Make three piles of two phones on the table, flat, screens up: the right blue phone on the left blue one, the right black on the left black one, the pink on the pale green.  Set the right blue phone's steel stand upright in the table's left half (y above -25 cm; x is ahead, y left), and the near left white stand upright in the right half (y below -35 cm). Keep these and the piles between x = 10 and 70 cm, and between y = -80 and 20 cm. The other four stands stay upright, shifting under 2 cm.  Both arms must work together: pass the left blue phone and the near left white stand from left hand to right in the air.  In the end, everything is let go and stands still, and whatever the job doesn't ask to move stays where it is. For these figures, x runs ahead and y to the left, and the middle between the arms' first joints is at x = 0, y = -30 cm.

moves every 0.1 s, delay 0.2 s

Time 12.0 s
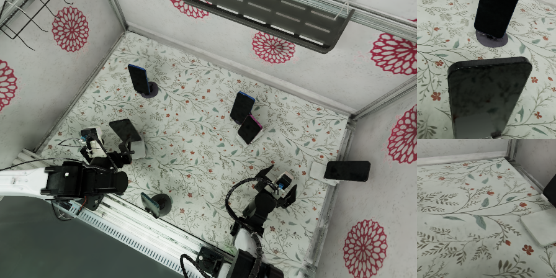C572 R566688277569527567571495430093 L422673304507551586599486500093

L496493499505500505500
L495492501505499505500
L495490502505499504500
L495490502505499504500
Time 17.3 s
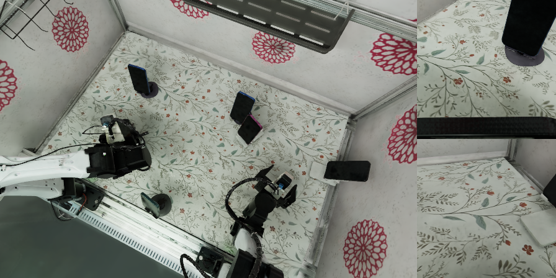C572 R566688277569527567571495430093 L423681319482547586598500521071

L499460497509499491490
L499452497511499490490
L507453495502500492490
L514457493493501494490
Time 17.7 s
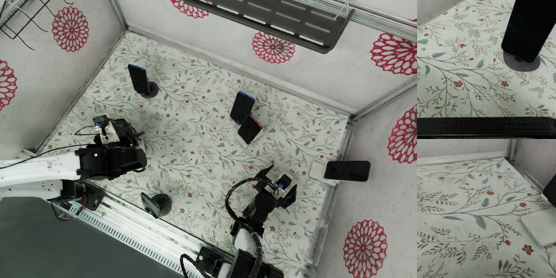C572 R566688277569527567571495430093 L421676317484546587598494521071

L522469490485502496490
L526484485478503498490
L530500481474504501490
L533508479472504502490
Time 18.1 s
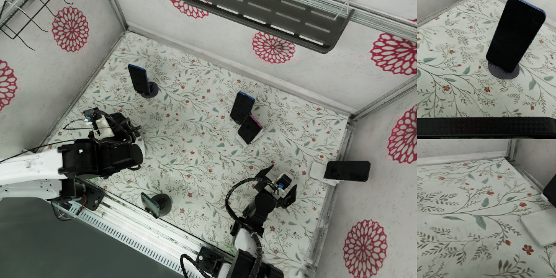C572 R566688277569527567571495430093 L427662316490553584597487521071

L535512477471504500490
L536514476471504499490
L537517476471504498490
L539519476471504498490
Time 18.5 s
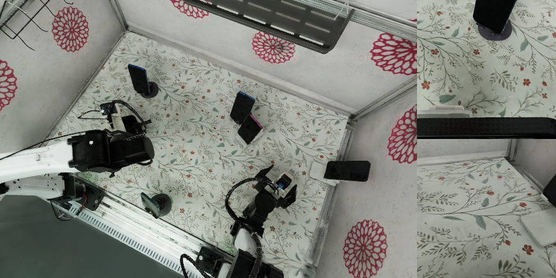C572 R566688277569527567571495430093 L438665311491573567598493520071

L540522476471504498490
L540523477471504498490
L528517482478504498490
L528517482479504498490
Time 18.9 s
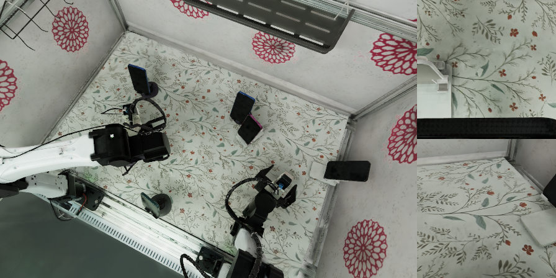C572 R566688277569527567571495430093 L450672305494588546598497519071

L531518482478504497490
L529514486481503497490
L532518485480503496490
L533520483478504496490
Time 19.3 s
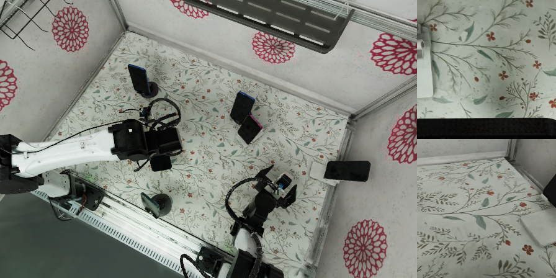C572 R566688277569527567571495430093 L457679301494595529599501517071

L531516485481503496490
L532520484479504496490
L533522482478504496490
L531518484480503496490
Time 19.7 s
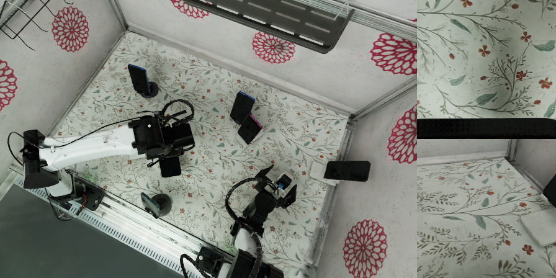C572 R566688277569527567571495430093 L465686298496599513599502514071

L532521483478503496490
L532523482477503496490
L528519484479503496490
L523523484479503496490
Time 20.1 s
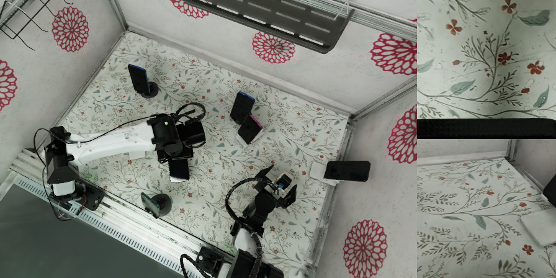C572 R566688277569527567571495430093 L473694295497600497599503512071

L518522484480503496490
L519521486481502496490
L519517488483502496490
L516513490487501495490
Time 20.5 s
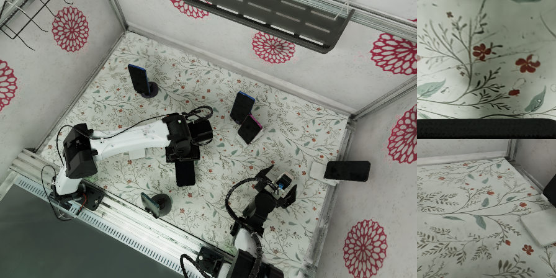C572 R566688277569527567571495430093 L477703292496598481599506509071

L512509491490501495490
L509507492492500496490
L505509492493500498490
L502512491493500499490
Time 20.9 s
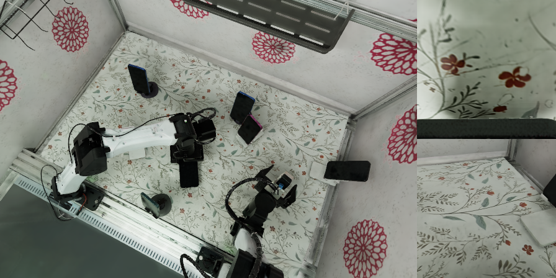C572 R566688277569527567571495430093 L480707292499597476600503508071

L501513491493500500490
L502513492493500500490
L503511492493500500490
L503508492493500499490
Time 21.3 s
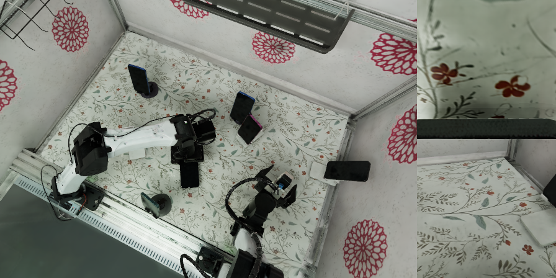C572 R566688277569527567571495430093 L480710292499597476600503508071

L502506492493499500490
L501504491493499500490
L501503492493499500490
L501503492493499500490
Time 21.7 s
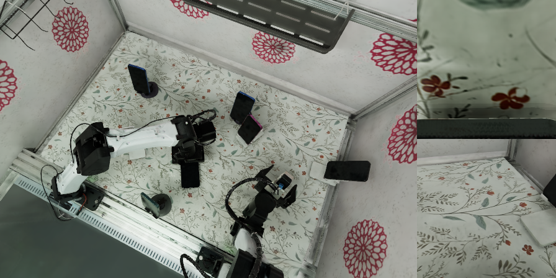C572 R566688277569527567571495430093 L481711292499597476600502507071

L501503492493499500490
L501503493494499500490
L500501494496500500490
L501499496
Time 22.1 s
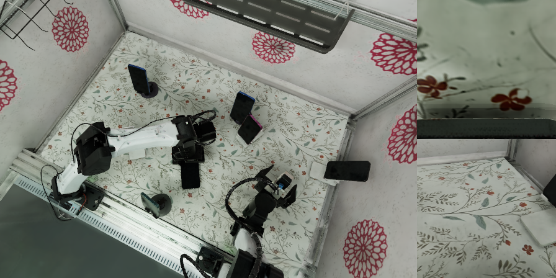C572 R566688277569527567571495430093 L481712291500596472600503508071

L500499498
hold
hold
hold
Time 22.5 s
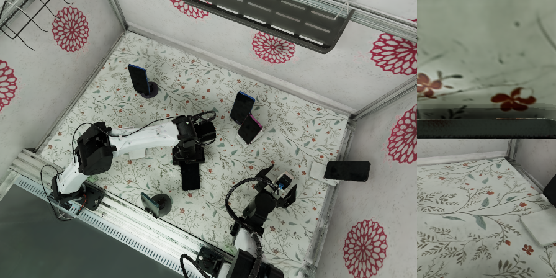C572 R566688277569527567571495430093 L481712290500595470600502508071

hold
hold
hold
R503498501500502500500 L501499501500500500522
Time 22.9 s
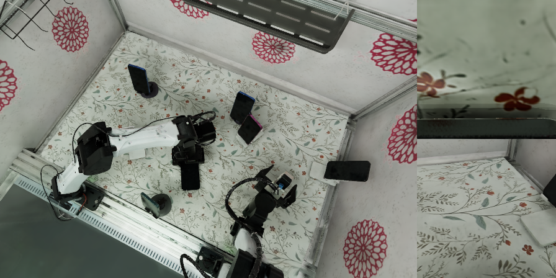C572 R566688277569527567571495430093 L481712290500595470600503508071

R507496502500504501500 L502500501500500499522
R512493504500507501500 L502500501501500499517
R517488506501510502500 L501502501
R521484508502513502500 L500492502
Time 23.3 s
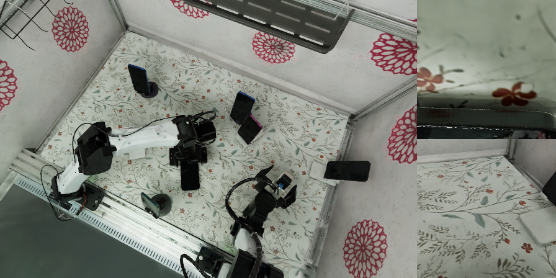C572 R566689277569528566570494429093 L481712290500595470600503508092

R522484506501516503500 L500481503
R522485505500517504500 L500469504
R522487503499518505500 L500460504
R519488502498518506500 L496457503506502498500
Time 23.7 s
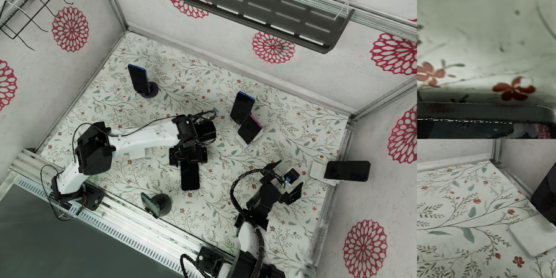C572 R572685280576529559562495422093 L481710290500595470600503508092

R517490501498518506500 L491456500510504496500
R516492500497518506500 L484451496517506493500
R516495498496518506500 L481446493522508490500
R511500497496514505500 L488457494519506491500
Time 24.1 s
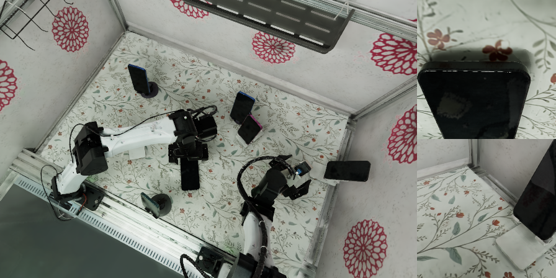C572 R578680282582532547550498413093 L481701291501596473600501507092

R510502496495513505500 L491461495520507489500
R510502496495513505500 L489467496521506489500
R509499499497512504500 L487475497518505492500
R510496499497513503500 L487466496519506489500
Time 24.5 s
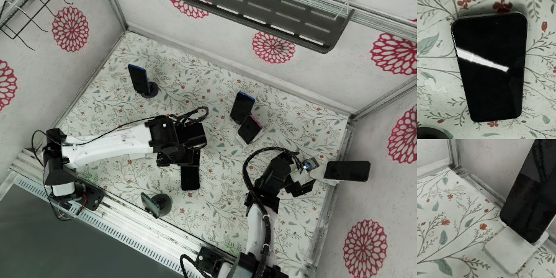C572 R582678283586538534538497408093 L474688286507599489600493497092

R510497498496514504500 L489461494521507486500
R509497498496512503500 L488467494519506489500
R509497497497513503500 L487464492520506487500
R509498495496514503500 L486465492521507486500
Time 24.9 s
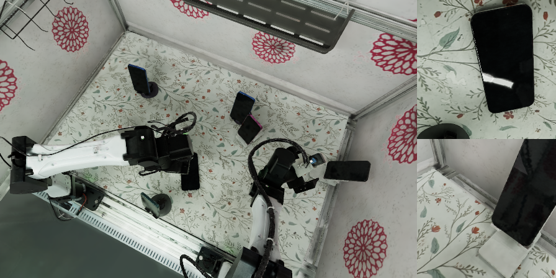C572 R586676285588541525529498404093 L468679281514599502598487488092

R509498496496513503500 L485471494519506489500
R509497496496514503500 L485467492519506487500
R509497494496515503500 L486466491521506486500
R509498493496513502500 L486474493518505488500
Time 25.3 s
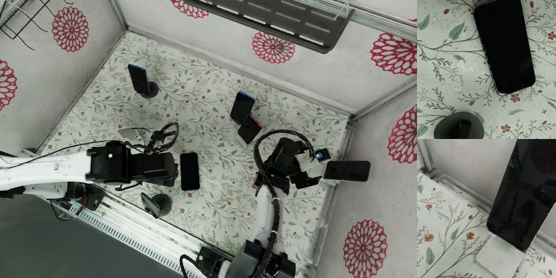C572 R588675286588544517520497402093 L462671276524596514595480477092

R509497492496514502500 L485472490519506486500
R510497491496516502500 L484472489521506485500
R509497492496514501500 L487478494518504487500
R509497491496515501500 L487477489519505485500
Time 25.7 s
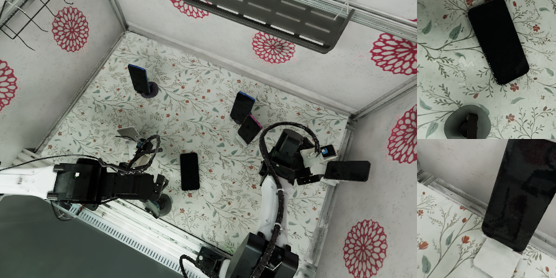C572 R591674287588547507510497401093 L455665270533591525590478463092

R510497488495516501500 L486480488520504484500
R513495490496518500500 L482485482523506483500
R514494488496520500500 L484486481524506481500
R513495485496520499500 L487492485525504480500
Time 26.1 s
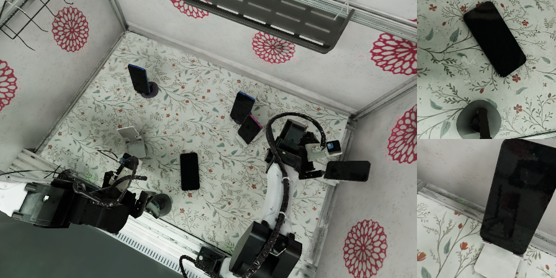C572 R594672290587549498499498400093 L448662261544583534582478447092

R513496484496520499500 L490496485525503479500
R512496482496520498500 L493502485524502479500
R512495482495519497500 L496503487522501478500
R508496482494515497500 L500499494517499481500
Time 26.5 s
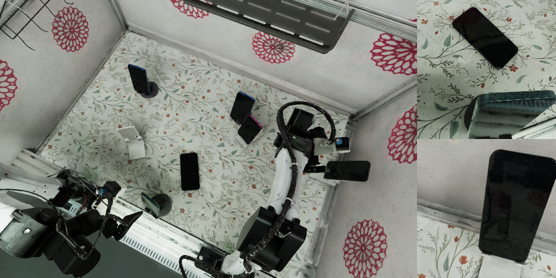C572 R598671291585550485483501402093 L441666251557569544571485431092

R507495482493513498500 L503500497515499482500
R506494483493512498500 L503499497513499483500
R507493486494511498500 L502501496513500484500
R506495485493510498500 L502501495511501486500
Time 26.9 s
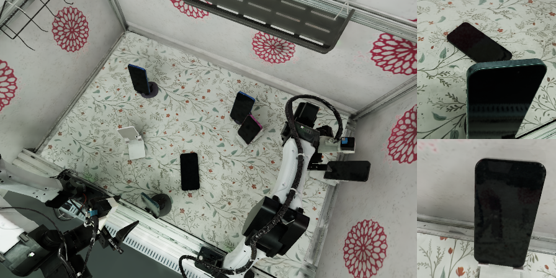C572 R601670290584550477472502404093 L439669248564557551567489427092

R504496484492508498500 L502498498509500486500
R503497484492506498500 L502496499508501487500
R502496485492505498500 L502496498509502487500
R502496486493504497500 L501497498510502488500
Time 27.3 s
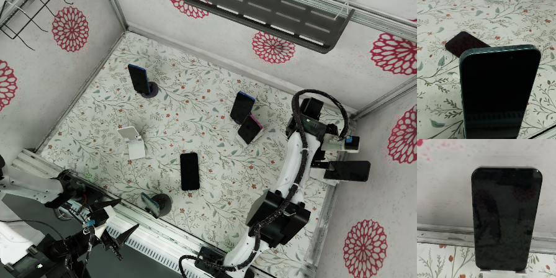C572 R603670290582550472466503406093 L439672246569548554565492425092

R502496488493503497500 L501497497511503488500
R502496488493503497500 L501496498510503489500
R502497488493503497500 L501494501508502490500
R501497489493502498500 L501492502506501491500
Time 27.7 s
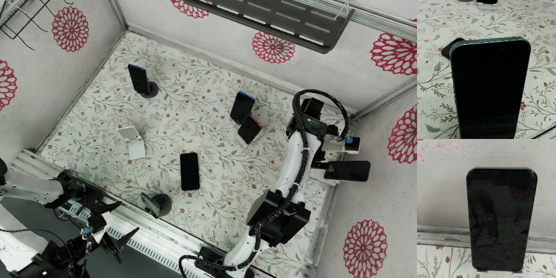C572 R603669289581550471465503407093 L439674244572542556563494423092

R501499493495502499500 L501491503505501492500
R500499496497501499500 L501492503505501493500
L501491503505501493500
L501491503505501494500
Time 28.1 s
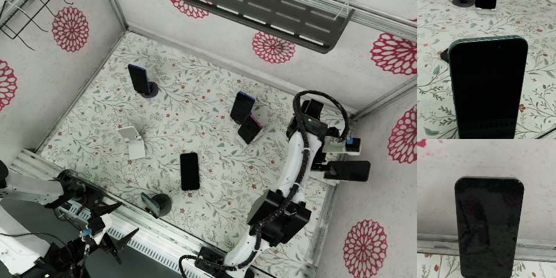C572 R603669287582547466462498407093 L439675243573539556563494422092

L501493503505501495500
L501495502504501496500
L501497501503501497500
L500498500
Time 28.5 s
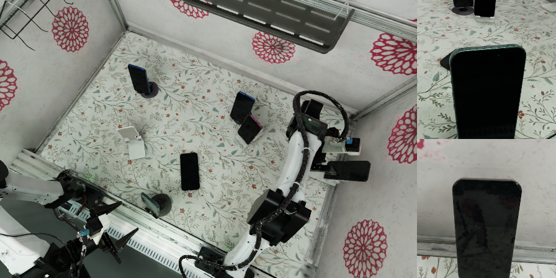C572 R603669286582546465462498407093 L439673244575533557562493422092

hold
hold
hold
hold
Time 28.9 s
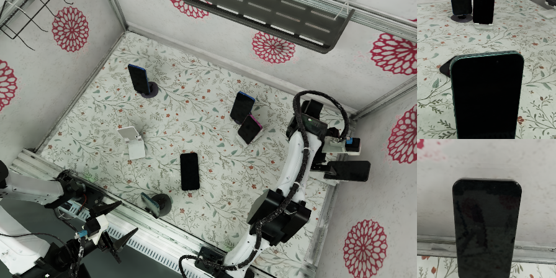C572 R603669286582546465462498407093 L439672244576531557561493421092

R506503498
R512507496
R522513492501501500500
R530514489501501499500
R534513490502501498500
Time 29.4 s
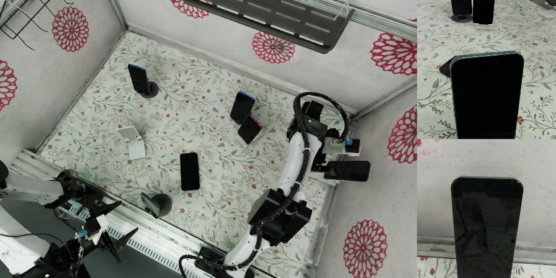C572 R605672285581546464461497408093 L439672244576531557561493421092

R531512493503500498500
R526508498503499498500
R521507501503498498500
R515505503503497499500
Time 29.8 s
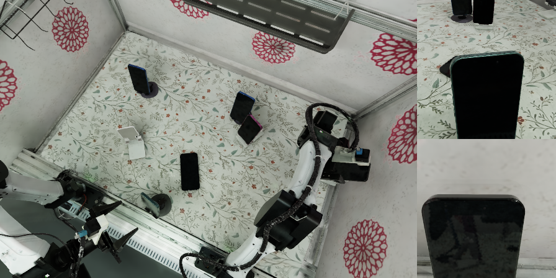C572 R615676279581545461458498409093 L439672244576531557561494421092

R513507502502497500500
R512506502502498500500
R511504502502498500500
R510506502502498501500
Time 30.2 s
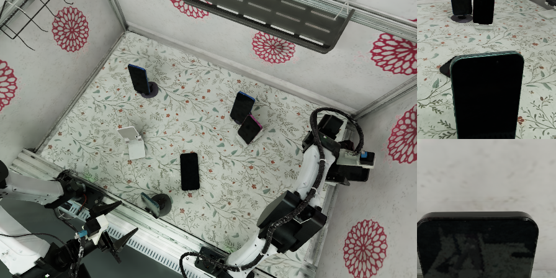C572 R619678278582544462458499409093 L439672244576531557561494421092

R509508501501498502500
R509510501501498502500
R509511501501497502500
R506511502501497502500
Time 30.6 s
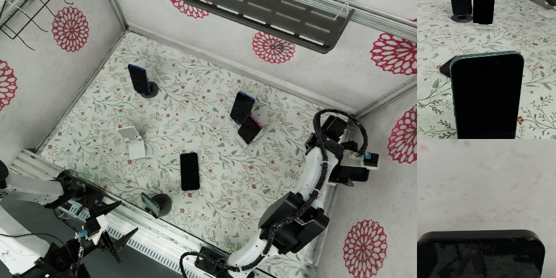C572 R622677278582543462458500409093 L439672244576531557561494421092

R504510504501497503500
R503506506502497502500
R502506506503497502500
R502506506503498502500
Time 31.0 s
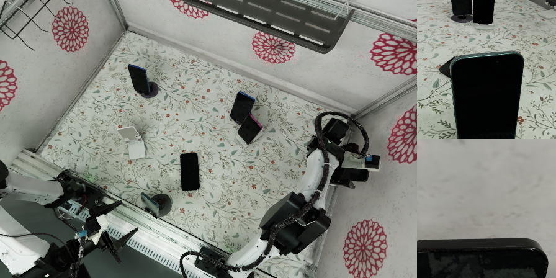C572 R623679277582542462458499409093 L439672244576531557561494421092

R502506506502498502500
R502505504502498502500
R502504504
R501503502
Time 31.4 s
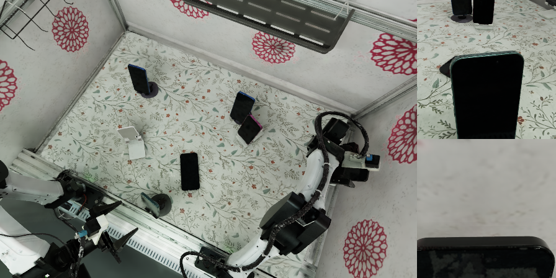C572 R623679278582544463459500409093 L439672244576531557561494421092

R500503501
R500502500
hold
hold
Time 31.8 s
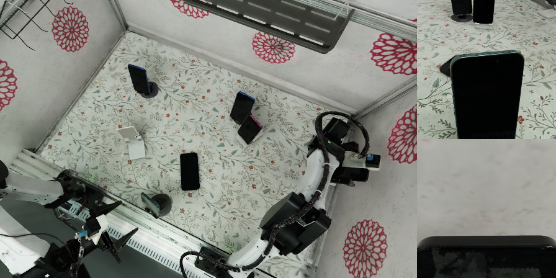C572 R623680278582545465460501408093 L439672244576531557561494421092

hold
hold
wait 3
R500500499499500500463
R500500499499500500463
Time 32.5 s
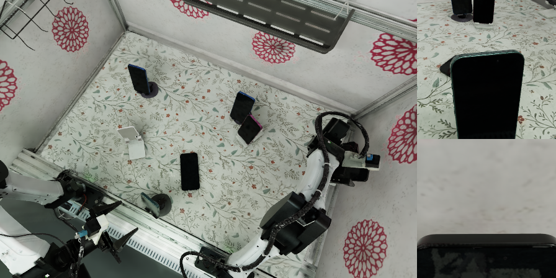C572 R623680278582545465460501408093 L439672244576531557561494421092

R500500499499500500480
R500500499499500500485
R500500499499500500485
R500500499499500500485
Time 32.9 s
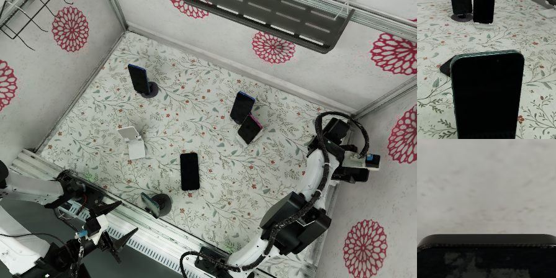C572 R624680278582545465460500408071 L439672244576531557561494421092

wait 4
R501494498501500499490
R501489497502501498490
R503479496503501496490
R505469494505501495490
R507454492506500493490
R508439490508499492490
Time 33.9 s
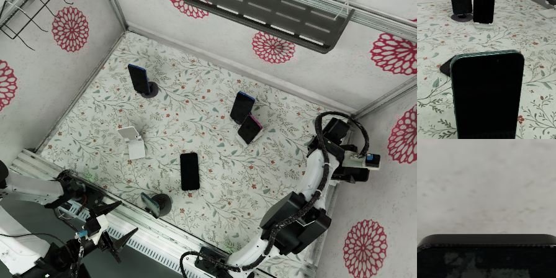C572 R624680278582545465461500408071 L439672244576531557561494421092

R501428492506492496490
R493420496504486499490
R478428501501481503490
R468440505498478506490
